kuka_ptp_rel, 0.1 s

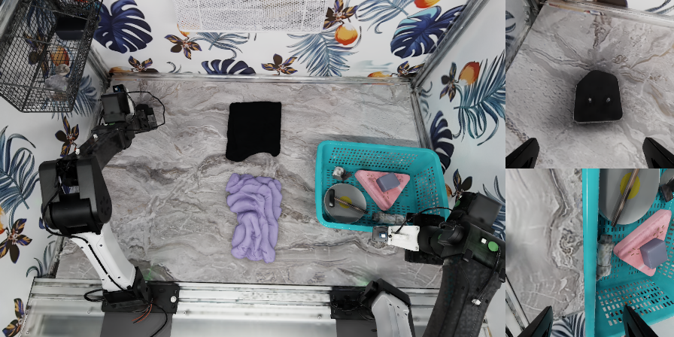R joints -31 52 54 -76 -9 -116, 158 -367 157, 30 0 -95, 95 -7 30, 61. L joints 8 119 79 -7 -5 -5, 532 403 60, 66 19 -72, 27 -96 0, 92. Camera 1 -1 871, 41 2 -91, 3 -100 -1

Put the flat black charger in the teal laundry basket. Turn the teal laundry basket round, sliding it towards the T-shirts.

R: PTP_REL {A1 0.05, A2 0.03, A3 -0.27, A4 0.39, A5 0.01, A6 0.06}
R: GRIP(60.9)
L: PTP_REL {A1 -0.02, A2 0.32, A3 0.27, A4 0.11, A5 0.00, A6 -0.03}
L: GRIP(92.9)
